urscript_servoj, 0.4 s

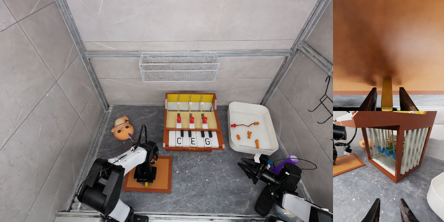R joints -16 69 9 38 -67 -19, 268 -225 132, 60 78 -15, 79 -61 -2, 29. L joints -17 88 46 -60 3 -18, 177 236 28, -21 -1 -98, 2 -100 0, 33. Camera -102 92 877, 67 7 -73, 8 -100 -2
servoj([-0.2858, 1.2060, 0.1643, 0.6599, -1.1750, -0.3316]) # right
rq_move(175) # right
servoj([-0.3035, 1.5383, 0.8034, -1.0419, 0.0604, -0.3201]) # left
rq_move(165) # left

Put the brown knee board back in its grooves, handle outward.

rq_move(174) # right
servoj([-0.3052, 1.5416, 0.7920, -1.0266, 0.0582, -0.3227]) # left
rq_move(162) # left
